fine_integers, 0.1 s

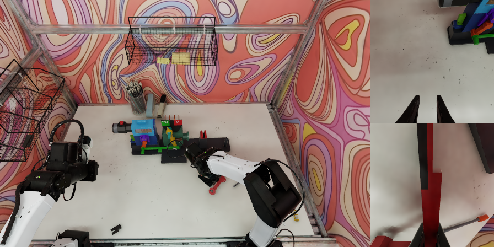R 283 -190 46, 31 -34 -89, 63 -63 46, 13. L 253 285 180, 61 -4 -79, -8 -100 -1, 22. Camera -129 -56 880, 64 0 -77, -1 -100 0
28318,-19018,4607,24837,10227,2279,1341,25273,28508,18048,29541,-1183,10096,2206

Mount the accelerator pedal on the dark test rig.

27978,-19365,6578,24822,10230,2023,0,25246,28530,18029,29549,-1204,10098,2196
